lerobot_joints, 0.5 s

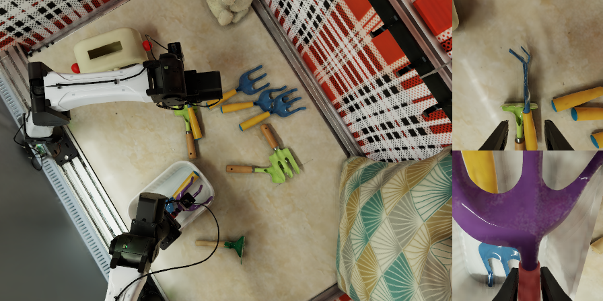R joints 50 86 56 -55 7 37, 190 -111 69, 14 0 -99, 21 -98 3, 21. L joints -24 128 121 -83 -15 -90, 416 169 116, 10 23 -97, 91 -40 0, 35. Camera 401 -72 892, 3 5 -100, 85 -52 0
{"right_j1.pos": 49.9, "right_j2.pos": 85.9, "right_j3.pos": 56.4, "right_j4.pos": -55.2, "right_j5.pos": 6.7, "right_j6.pos": 36.9, "right_grip.pos": 24, "left_j1.pos": -23.7, "left_j2.pos": 128.3, "left_j3.pos": 121.2, "left_j4.pos": -82.9, "left_j5.pos": -14.5, "left_j6.pos": -89.8, "left_grip.pos": 41}

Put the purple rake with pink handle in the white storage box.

{"right_j1.pos": 50.7, "right_j2.pos": 84.3, "right_j3.pos": 56.5, "right_j4.pos": -53.3, "right_j5.pos": 7.9, "right_j6.pos": 37.9, "right_grip.pos": 0, "left_j1.pos": -23.7, "left_j2.pos": 128.3, "left_j3.pos": 121.2, "left_j4.pos": -82.9, "left_j5.pos": -14.5, "left_j6.pos": -89.8, "left_grip.pos": 42}
